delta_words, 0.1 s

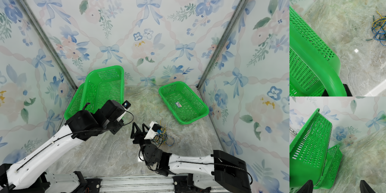R -19 609 295, -32 2 95, 72 66 23, 66. L -127 559 305, 14 80 59, 73 31 -60, 17. Camera 848, 1 78 63, 100 -2 0

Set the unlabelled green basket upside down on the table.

R left 69 up 21 near 11 tipaway 3 ccw 2 tipleft 12 close 1 L left 4 up 31 away 58 tipnear 2 ccw 11 tipright 7 close 17
